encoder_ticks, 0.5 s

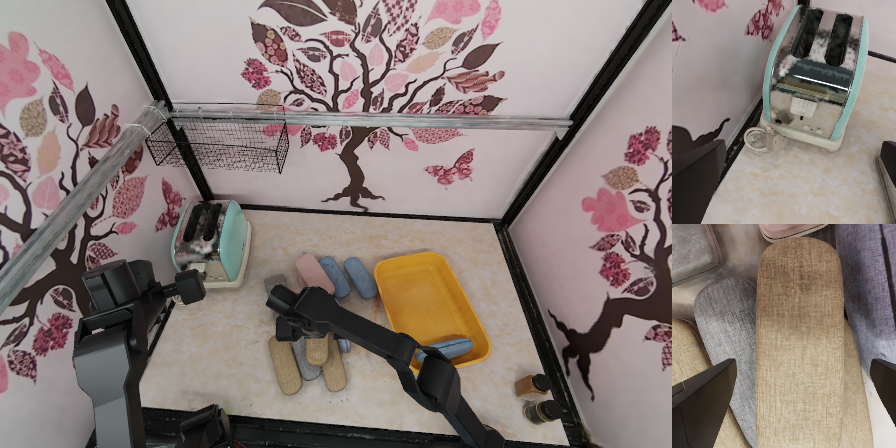R joints 62 128 118 -74 10 57, 238 89 99, 20 1 -98, 9 -100 1, 75. L joints 25 54 73 -57 1 1, 242 411 316, 73 31 -61, 39 -92 0, 86. Camera -43 18 885, 64 4 -77, 6 -100 0
2758,3509,3388,1211,2162,2691,75,2327,2658,2882,1398,2060,2057,86

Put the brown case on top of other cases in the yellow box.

2760,3510,3312,1291,2163,2690,76,2327,2658,2882,1398,2060,2057,86
